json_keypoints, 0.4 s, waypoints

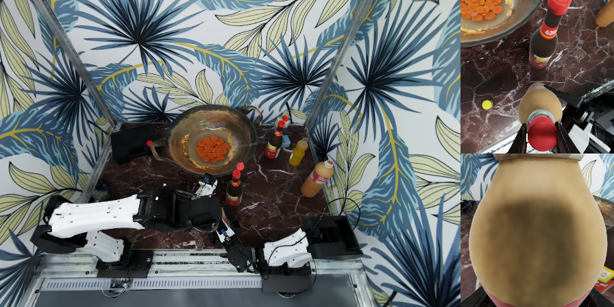R 126 -38 149, 83 54 -12, 55 -81 18, 66. L 114 -16 267, 47 -32 -82, -40 -91 13, 28. Camera -128 -67 902, 59 -2 -81, 2 -100 4
{"right": {"points": [26.1, -102.5, 163.0, 102.5, -2.7, 141.1, 150.0, -73.0, 156.9]}, "left": {"points": [58.4, 22.7, 365.3, 104.9, -37.9, 269.7, 123.9, 5.7, 263.3]}}

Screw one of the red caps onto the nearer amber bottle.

{"right": {"points": [44.4, -122.5, 167.2, 100.0, -16.3, 143.5, 136.2, -43.5, 150.7]}, "left": {"points": [72.4, 34.6, 361.1, 105.7, -28.5, 264.0, 120.5, -15.1, 262.5]}}
